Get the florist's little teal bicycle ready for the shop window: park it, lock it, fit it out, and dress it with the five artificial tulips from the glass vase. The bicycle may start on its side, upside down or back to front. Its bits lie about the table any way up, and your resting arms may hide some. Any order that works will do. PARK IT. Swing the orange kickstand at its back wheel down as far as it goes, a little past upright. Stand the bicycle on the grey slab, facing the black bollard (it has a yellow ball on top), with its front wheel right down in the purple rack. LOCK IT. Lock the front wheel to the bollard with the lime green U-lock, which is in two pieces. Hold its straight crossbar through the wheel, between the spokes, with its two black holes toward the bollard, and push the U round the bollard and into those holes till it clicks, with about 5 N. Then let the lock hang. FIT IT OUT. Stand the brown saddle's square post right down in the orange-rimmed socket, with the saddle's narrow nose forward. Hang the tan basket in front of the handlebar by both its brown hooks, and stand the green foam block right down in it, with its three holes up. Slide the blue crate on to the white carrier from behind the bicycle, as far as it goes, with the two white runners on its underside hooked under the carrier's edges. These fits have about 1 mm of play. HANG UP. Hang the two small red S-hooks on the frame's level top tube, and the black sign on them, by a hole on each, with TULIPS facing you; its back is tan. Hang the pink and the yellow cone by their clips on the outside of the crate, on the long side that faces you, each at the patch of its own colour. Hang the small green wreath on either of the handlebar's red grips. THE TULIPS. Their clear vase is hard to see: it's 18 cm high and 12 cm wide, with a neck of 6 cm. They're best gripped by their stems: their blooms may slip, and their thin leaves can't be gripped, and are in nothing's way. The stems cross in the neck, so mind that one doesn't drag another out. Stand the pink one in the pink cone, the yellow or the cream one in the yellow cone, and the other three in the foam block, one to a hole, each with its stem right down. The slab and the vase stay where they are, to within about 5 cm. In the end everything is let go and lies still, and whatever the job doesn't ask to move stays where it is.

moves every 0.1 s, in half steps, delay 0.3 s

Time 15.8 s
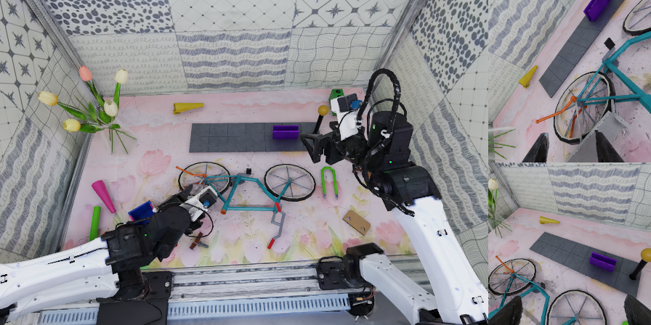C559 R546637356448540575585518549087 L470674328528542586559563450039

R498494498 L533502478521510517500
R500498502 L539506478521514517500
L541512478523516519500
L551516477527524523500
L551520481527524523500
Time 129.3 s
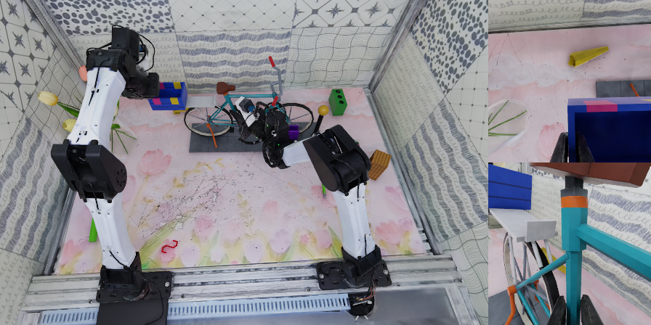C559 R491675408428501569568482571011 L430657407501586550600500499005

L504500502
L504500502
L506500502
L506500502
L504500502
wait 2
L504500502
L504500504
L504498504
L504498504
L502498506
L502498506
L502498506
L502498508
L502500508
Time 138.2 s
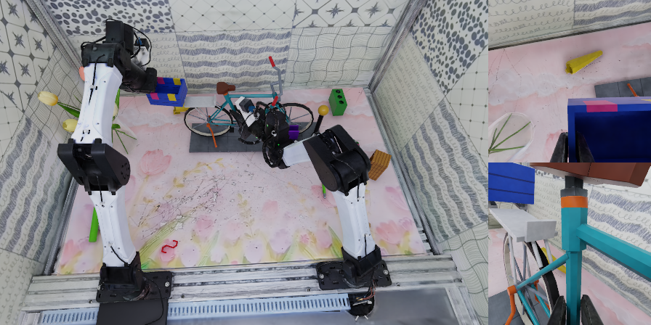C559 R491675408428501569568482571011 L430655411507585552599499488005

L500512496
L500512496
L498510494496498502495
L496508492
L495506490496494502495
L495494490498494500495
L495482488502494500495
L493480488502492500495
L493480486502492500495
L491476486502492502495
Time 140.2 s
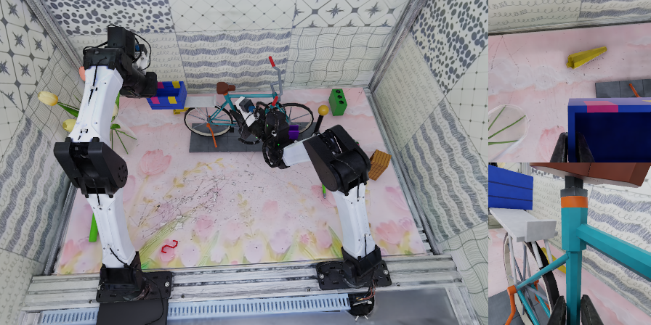C559 R491675408428501569568482571011 L429659409505587549600496496005

L485474477502484508495
L485474477502486508495
L485476475502486508495
L485476475502484508495
L487474477504488508495
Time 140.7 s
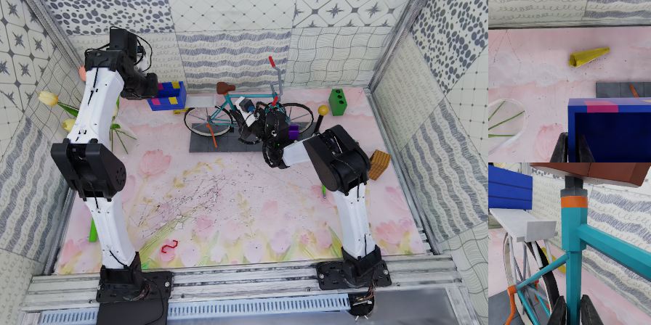C559 R491675408428501569568482571011 L429659408502587550600496502005

L489476479503490510495
L491476482502492508495
L491476484501492510495
L491476484502494508495
L491476484502494508495
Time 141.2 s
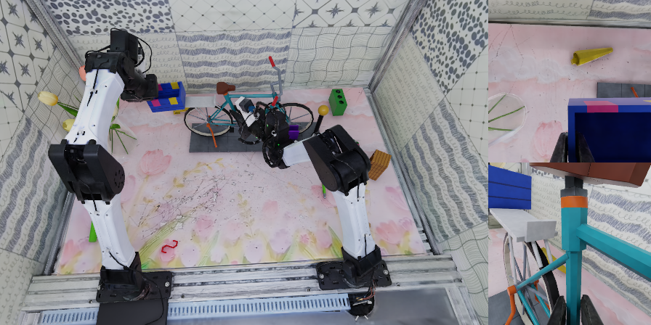C559 R491675408428501569568482571011 L429659406500587550600496507005

L493476486502496508495
L493478486502496508495
L493478486502496508495
L493476486502496508495
L493476486502496508495
L491476486502496508495
L493476486502496508495
L493476486502496508495
L493476486502496508495
L493476486502496508495
L493476486502496508495
L491476486502496508495
L489476485502496508495
L487474485502496508495
L485474485502496508495
L485472485502496508495
L483472485502496508495
L483472485502496508495
L483472485502496508495
L483472485502496508495
L483472485502496508495
L483472487504496508495
L487476489504498506495
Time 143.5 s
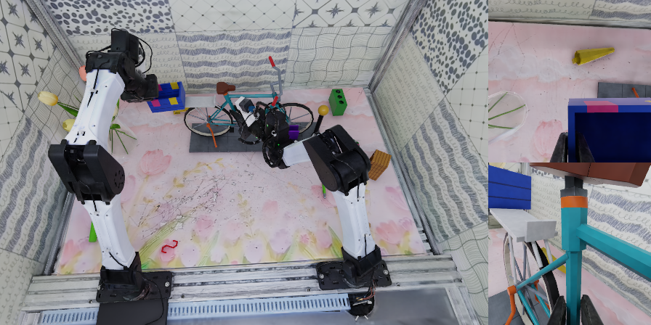C559 R491675408428501569568482571011 L429659406499587549600496509005

L496472498506500500495
L505464510514500495495
L509462516516500491495
L509462518516500491495
L509464516516500493495
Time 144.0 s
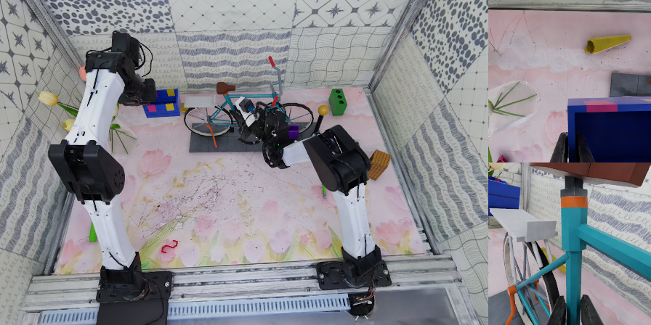C559 R491675408428501569568482571011 L426661402492590543599504510005

L509466512514500493495
L508472508510500495495
L504484504506500496495
L502498502
L500508500
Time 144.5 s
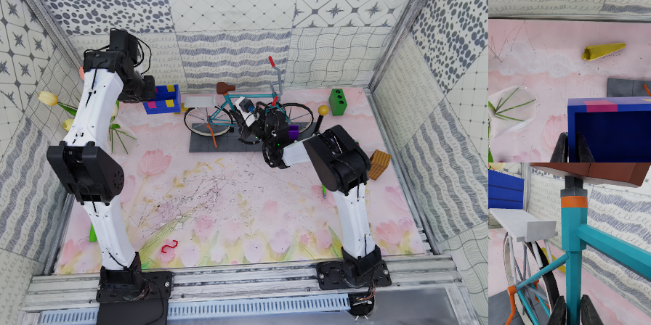C559 R491675408428501569568482571011 L426657404493587548599502510005

L500510498
L500510496
L500510496
L500510496
L498508498
L498504498
hold
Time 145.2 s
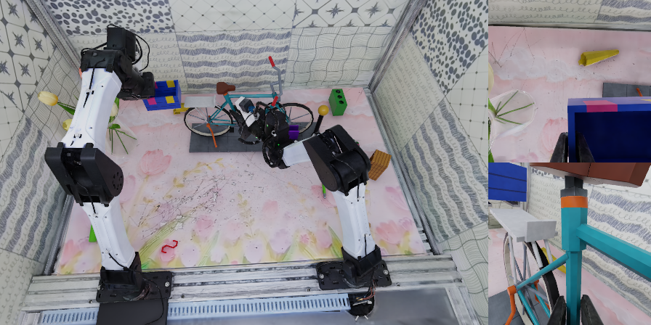C559 R491675408428501569568482571011 L427655404494586551599501510005

hold
L500502498
L502504498
L502504498
L504502500
L506498500
L506498500
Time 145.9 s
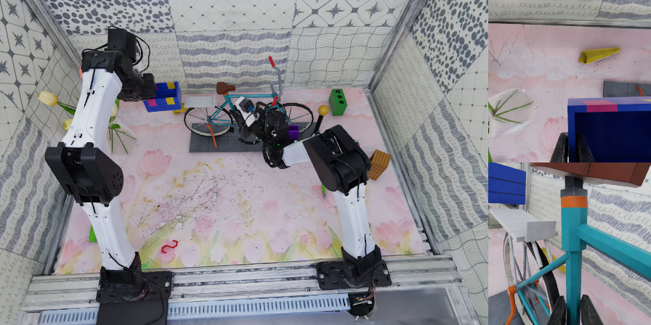C559 R491675408428501569568482571011 L427656404494587550599501510005

L508498500
L510498501
L510496501
L510496501
L508494502
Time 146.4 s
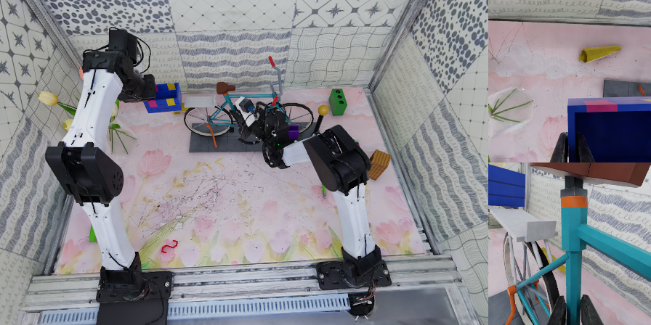C559 R491675408428501569568482571011 L427657404494587549599500510005

L508494502
L508494502
L508494502
L506496500
L504496500
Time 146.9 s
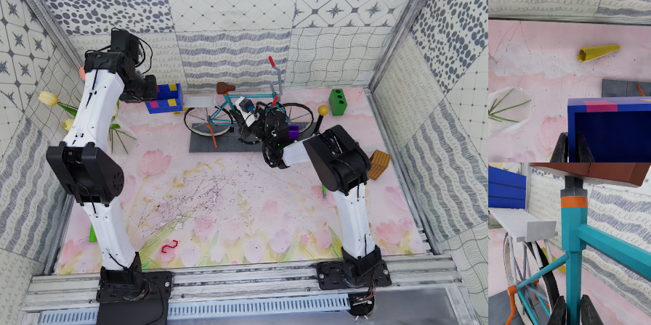C559 R491675408428501569568482571011 L428658404495587549599500510005

L504496500
L504496502
L504498502
L502500500
L502500500
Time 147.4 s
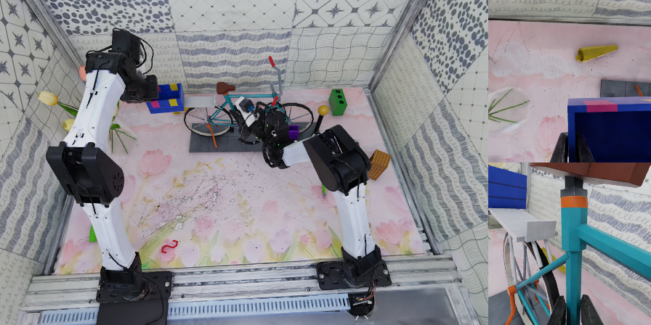C559 R491675408428501569568482571011 L429658404495587549600500510005

L504500500
L504500500
L504500500
hold
hold
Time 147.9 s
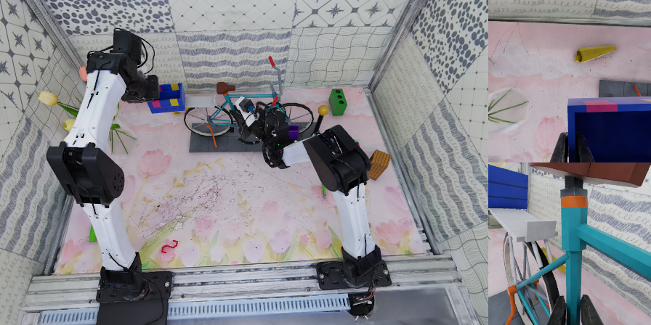C559 R491675408428501569568482571011 L430658404495587550600500510005

hold
hold
L498500502
L498500504
L498500504
L498500506
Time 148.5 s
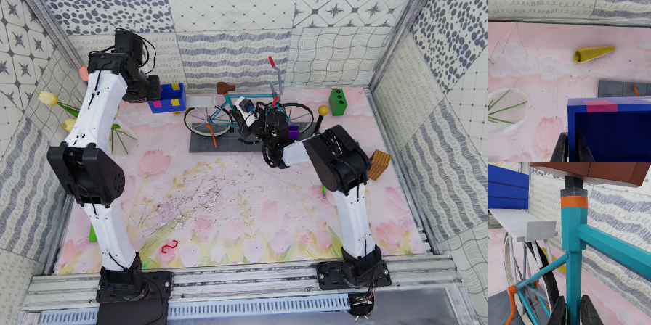C559 R491675408428501569568482571011 L430657404495586550600500510005

L498500508
L497500510
L499500510
L499504510
L503508512
L505510512
L507518510494504498495
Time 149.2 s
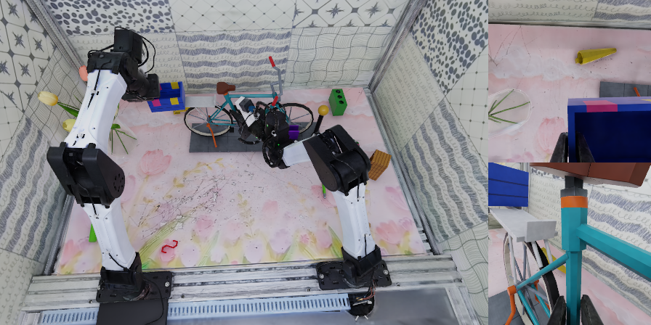C559 R491675408428501569568482571011 L430656404494586551599501511005

L511524511492504498495
L513528511492506498495
L516532509490508497495
L516534509490508497495
L517534511490510497495
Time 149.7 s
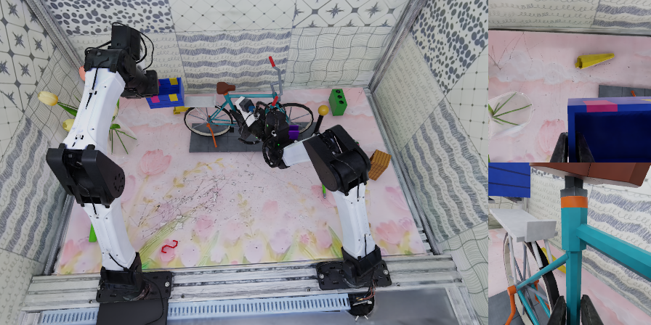C559 R491675408428501569568482571011 L430653405494584553599501511005

L519532513492512498495
L521530513492514498495
L521530513492514498495
L521530515492514498495
L521532513492514498495
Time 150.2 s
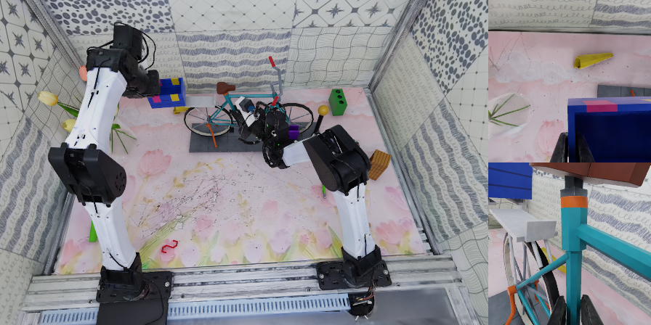C559 R491675408428501569568482571011 L431653405494585553600501509005

L521532513490516497495
L519532511490514497495
L518532509490510497495
L514534505490508497495
L514534505490508497495
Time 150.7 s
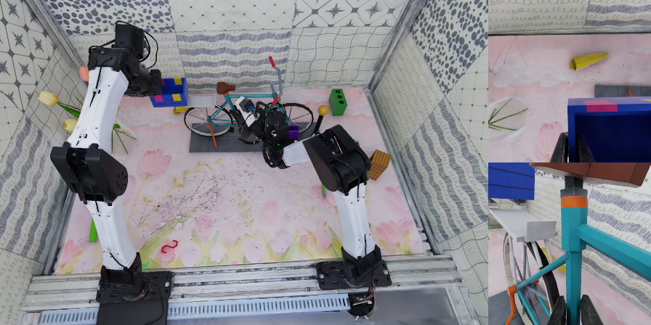C559 R491675408428501569568482571011 L433653406496584554600501505005

L512532507492508498495
L512532507492508498495
L510530507492506498495
L508522504494504498495
L502520500494502500495
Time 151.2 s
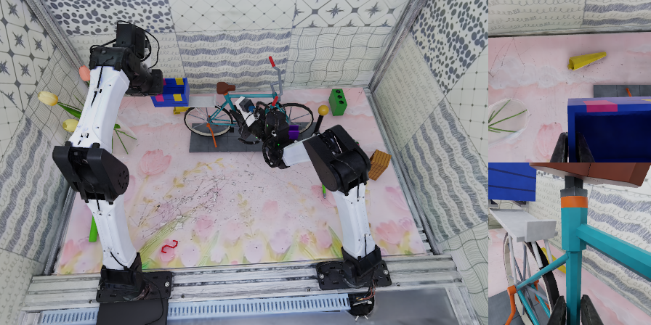C559 R491675408428501569568482571011 L434654407498585553600501502005

L498518496494500502495
L498518496494500502495
L498518496494500502495
L498518496494500502495
L498518496494500502495
L498518496494500502495
L498516496494500502495
L498516496
L500516496
L500516496
L500516496
L500516496
L500516496
L500516496
L498510496
L496504496
L494500496
L490494495
L484492493
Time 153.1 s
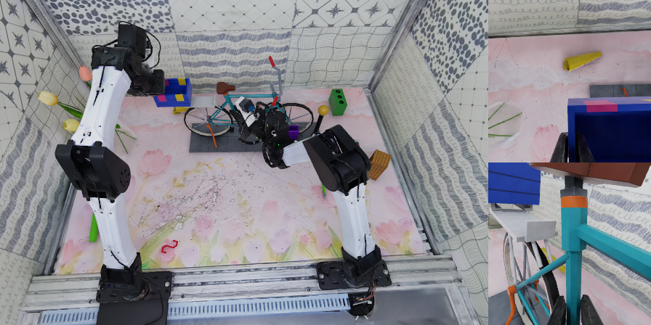C559 R491675408428501569568482571011 L435655408501585553600499500005

L478490493
L474490491
L471490488500496502495
L463488488500496504495
L457488486500494506495
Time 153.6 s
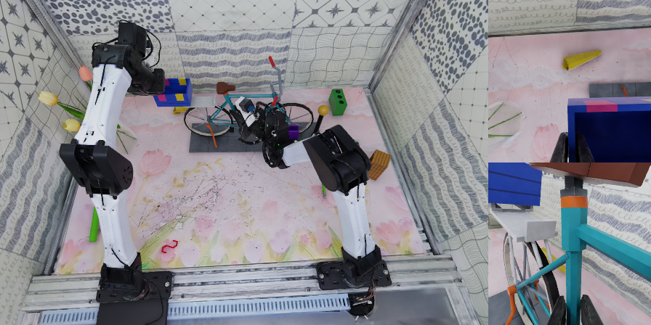C559 R491675408428501569568482571011 L435655408502586551600499499005

L451486485500494508495
L447484485500492508495
L447484483499490510495
L453486482499490510495
L463486482501490510495
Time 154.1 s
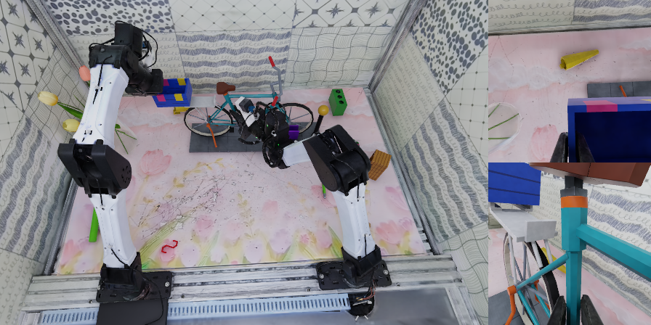C559 R491675408428501569568482571011 L434656409505586550600495498005

L463488480501488512495
L463488478499488512495
L465490478499486512495
L465492478499486512495
L465492478499486512495
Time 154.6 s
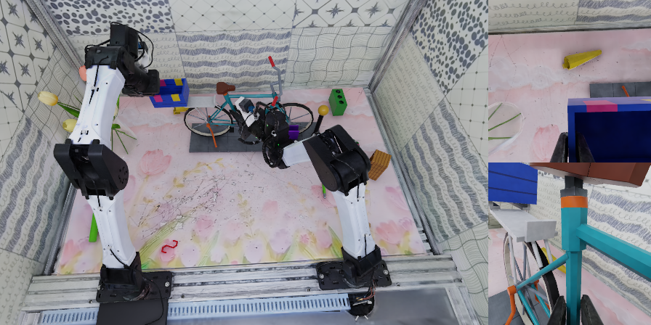C559 R491675408428501569568482571011 L432656408505586551600494499005

L465494478497486514495
L467494480497488514495
L467494480497488514495
L469494480497490516495
L469494480497490516495
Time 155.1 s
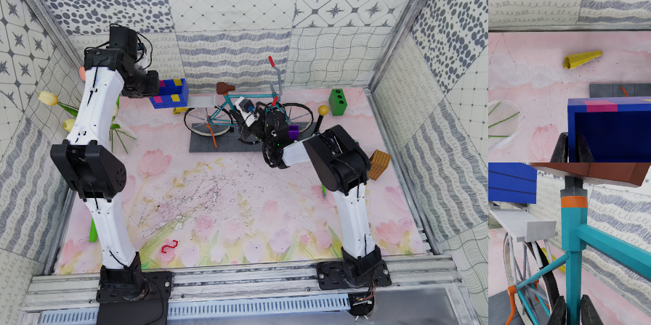C559 R491675408428501569568482571011 L432656408505586551600493501005

L469494482497490516495
L467494482497490516495
L467496482497490516495
L465494482497490516495
L465494482497490516495
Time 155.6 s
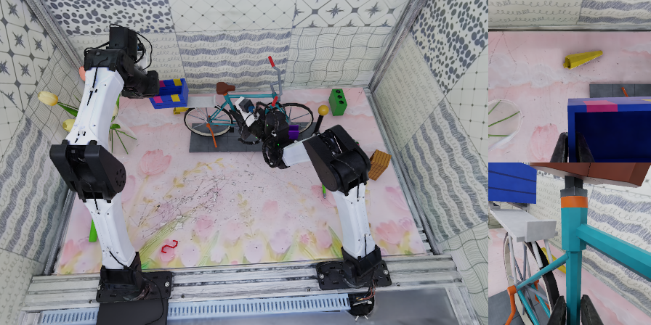C559 R491675408428501569568481571011 L432657407505586552600493502005

L465494482497490516495
L467494482497490516495
L469494482497490516496
L473492487497492514496
L475494489499492512496
L480496491497494510495
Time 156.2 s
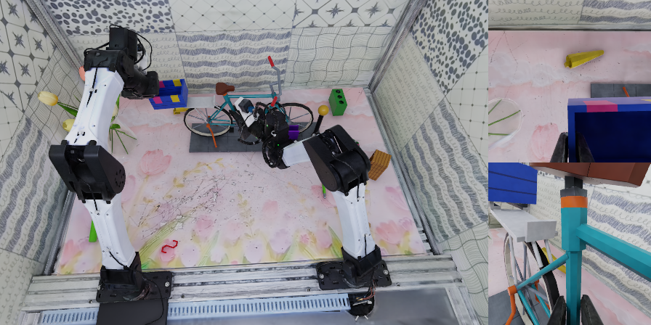C559 R491675408427501569567481571011 L431657407504586551600494503005

L482496493498496508495
L492498498
L511486517508502490495
L521476527517504485495
L523472529519504485495
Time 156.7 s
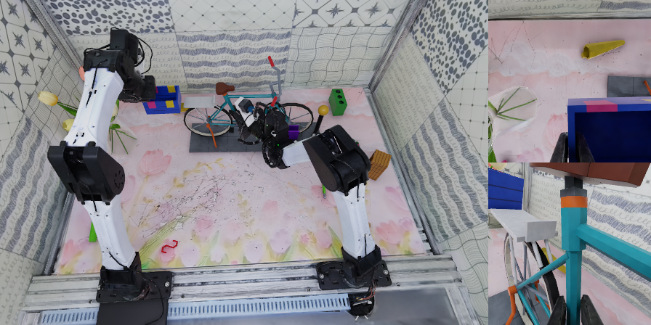C559 R491675408428501569568481571011 L426658402492589545600506507005

L523474525517504485495
L519476519513504487495
L515480511509502488495
L510484505506500492495
L504484502504500496495
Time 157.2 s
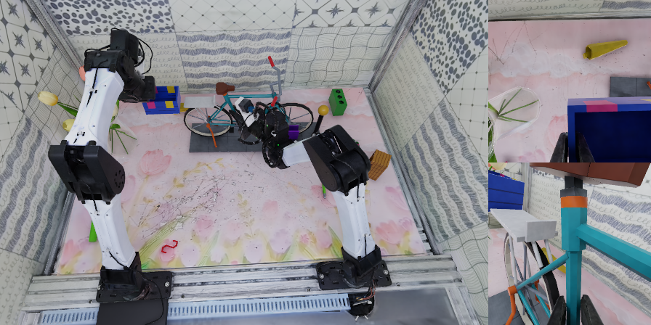C559 R491675408428501569568481571011 L426658404493588547600505507005

L502486502
L500488500
L498494496
L498504494
L498504494
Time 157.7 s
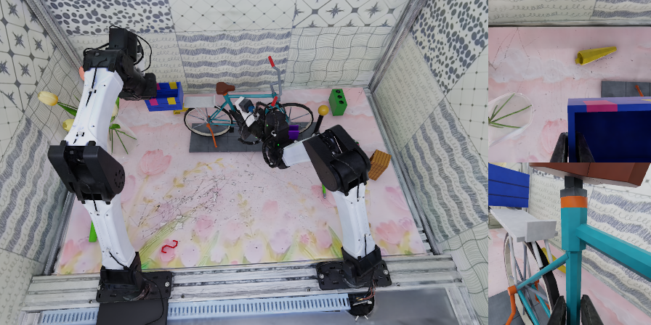C559 R491675408428501569568482571011 L428656406497586550600500506005

L498504494
L498504494
L498504496
hold
hold
hold
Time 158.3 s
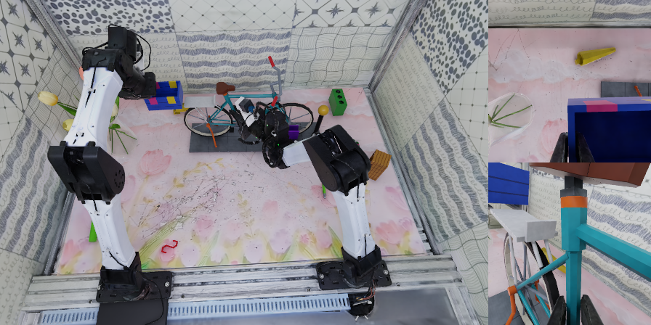C559 R491675408428501569568482571011 L428656405497586550600500506005

hold
L500502498
L502502498
L504502498
L506500498
L508498500
L508496500
L508496500
L508496500
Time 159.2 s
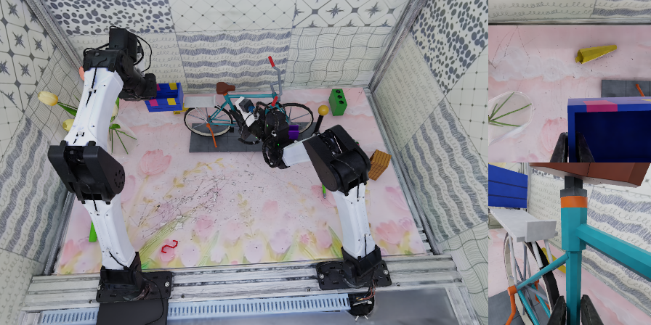C559 R491675408428501569568482571011 L428657405497587549600500506005

L508492502
L508492502
L508492502
L508494502
L510494503
L510492505
L510488505506500500495
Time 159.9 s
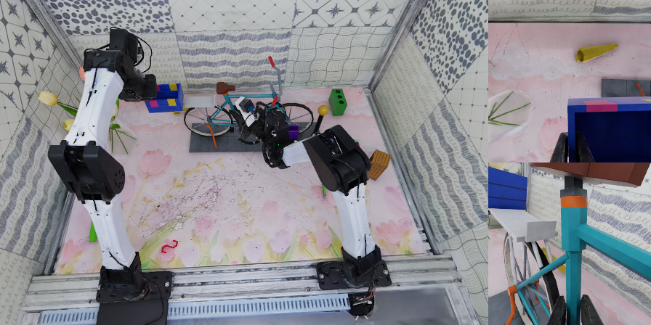C559 R491675408428501569568482571011 L428658405497588548600500506005

L512488507508500500495
L512488507506500500495
L514484507508500500495
L514480507508500500495
L514480507508500500495
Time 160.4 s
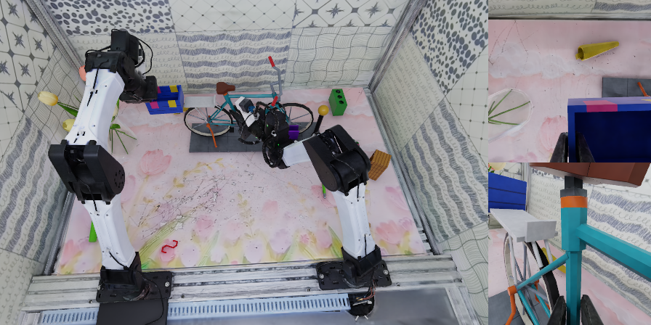C559 R491675408428501569568482571011 L428660404497588547600500507005

L512480507508500502495
L512480507508500500495
L512480507508500500495
L512480507508500500495
L512482507508500500495
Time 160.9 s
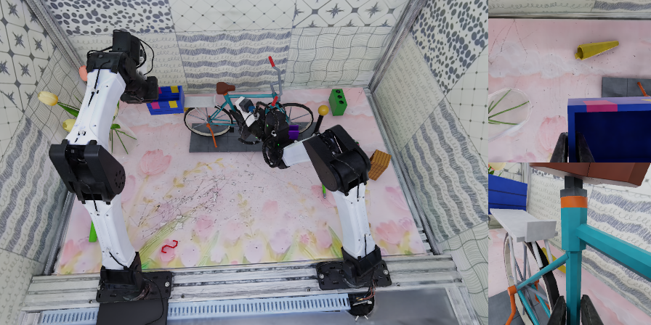C559 R491675408428501569568482571011 L429660404497588547600500507005

L510482507508502498495
L508486506506502498495
L508492504
L506498502
L506500500
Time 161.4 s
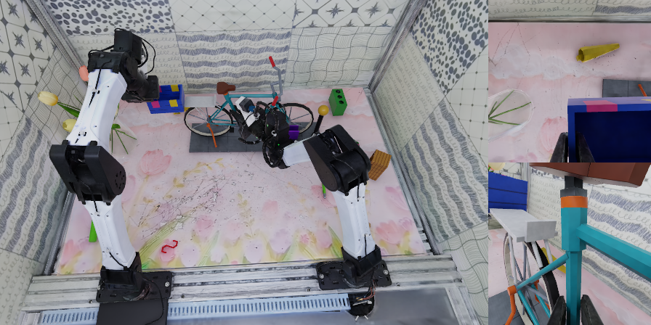C559 R491675408428501569568482571011 L429658405494587549600502508005

L506500500
L506500500
L506500500
L506500500
L506500500
L506500500
L506500500
L506500500
L502500500
L500500500
L496500500
L494498500
L492498500
L492498500
L492496500
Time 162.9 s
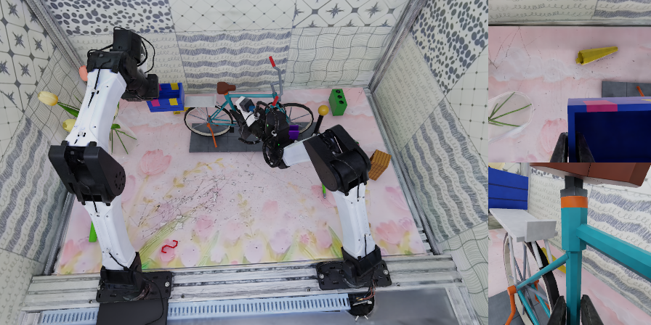C559 R491675408428501569568482571011 L429657405495586550600502507005

L492496500
L490494497
L482500497
L484500497
L484500497
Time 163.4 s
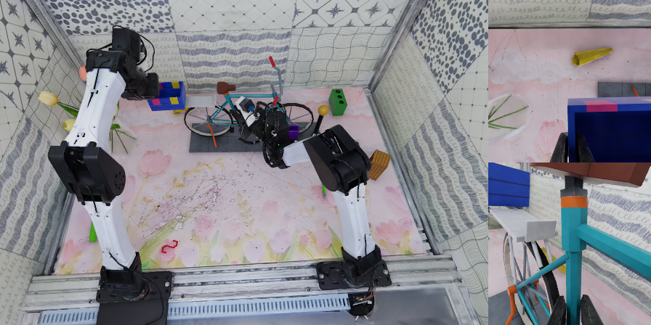C559 R491675408428501569568482571011 L430656405497586551600500505005

L486500497
L488500499
L488500499
L490500499
L490500499
L492500500
L492500500
